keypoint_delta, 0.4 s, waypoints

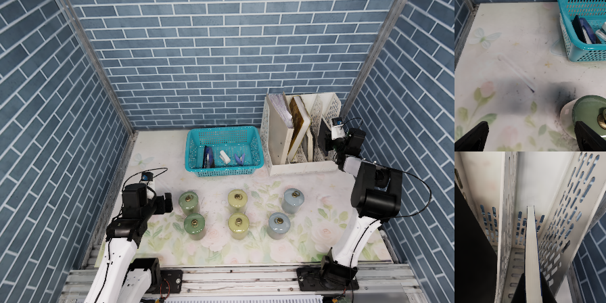R 455 726 691, -5 30 95, 97 -20 11, 9. L -281 734 381, -1 66 75, 100 -1 2, 89. Camera 883, -1 78 63, 100 2 0

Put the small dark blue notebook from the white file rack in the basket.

R510422474505481506488486503 L500500500504500500495500500
